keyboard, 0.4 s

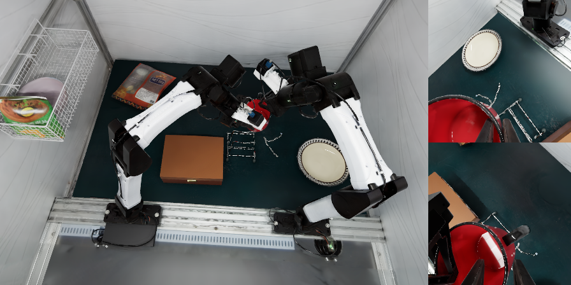R 164 592 453, -41 80 44, 71 -2 70, 29. L 124 639 395, 70 68 -21, -57 36 -74, 11. Camera 927, 1 89 46, 100 -1 0

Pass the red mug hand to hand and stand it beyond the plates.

R> a5 f29 s1 q1 l1 L> x11
